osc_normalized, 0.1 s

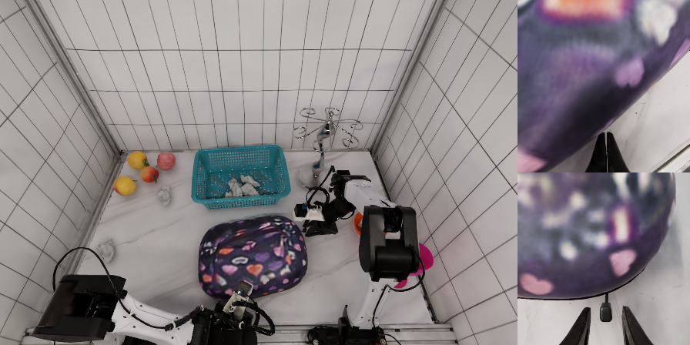R 309 -220 81, -7 57 -82, 100 9 -3, 29. L 93 -13 40, 67 -36 -65, -48 -88 -1, 0. Camera -125 -58 887, 64 0 -76, -1 -100 0

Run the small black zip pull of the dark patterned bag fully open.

[0.000, 0.000, 0.000, 0.000, 0.000, 0.000, 0.36, 0.000, 0.000, 0.000, 0.000, 0.000, 0.000, 1.00]
